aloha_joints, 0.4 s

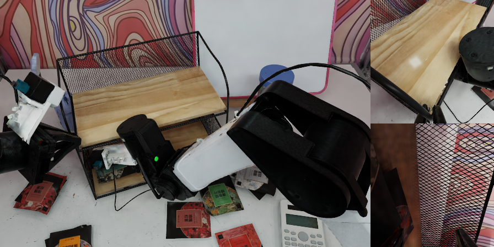R joints 53 133 76 30 28 -76, 416 108 52, 86 33 -39, 36 13 92, 51. L joints -6 51 33 -18 30 21, 276 189 188, 64 -58 -51, -66 -75 1, 4. Camera -65 -5 572, 70 1 -71, -1 -100 -2
[-0.100, 0.896, 0.579, -0.313, 0.529, 0.362, 0.04, 0.920, 2.319, 1.319, 0.531, 0.496, -1.320, 0.55]

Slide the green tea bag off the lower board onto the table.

[-0.100, 0.896, 0.579, -0.313, 0.529, 0.363, 0.01, 0.933, 2.272, 1.251, 0.502, 0.505, -1.302, 0.55]
